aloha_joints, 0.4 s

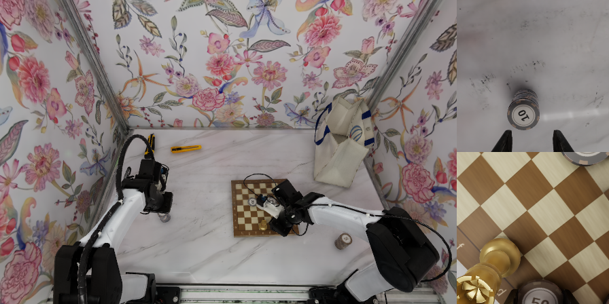R joints 34 90 46 -30 -5 -17, 241 -117 33, 18 23 -96, 79 -61 1, 38. L joints -3 76 51 -49 0 2, 274 288 106, 30 -3 -95, -9 -100 0, 36. Camera -123 54 888, 64 1 -77, 1 -100 0
[-0.056, 1.323, 0.894, -0.848, 0.002, 0.037, 0.38, 0.586, 1.576, 0.808, -0.522, -0.089, -0.301, 0.40]

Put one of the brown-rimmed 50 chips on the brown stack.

[-0.292, 1.329, 0.901, -0.847, -0.036, -0.078, 0.38, 0.558, 1.434, 0.877, -0.700, -0.060, -0.214, 0.28]
